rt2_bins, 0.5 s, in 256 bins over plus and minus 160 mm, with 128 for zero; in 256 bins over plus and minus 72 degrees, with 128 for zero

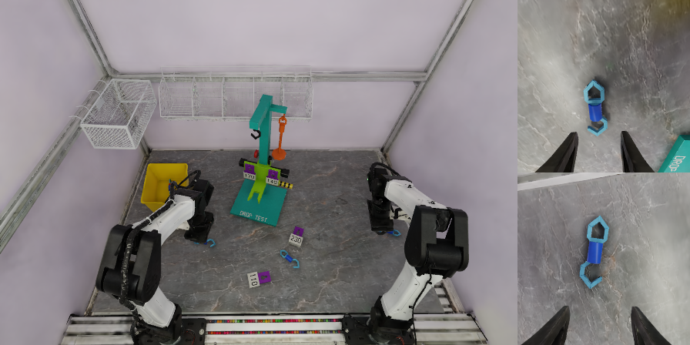R 319 -395 58, -5 -31 -95, -99 16 0, 57. L 284 242 57, 4 2 -100, 97 -23 4, 42. Camera -102 56 877, 63 -1 -77, -1 -100 1

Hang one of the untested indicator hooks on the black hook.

0 125 106 120 131 129 119 95 128 128 128 128 128 128 141
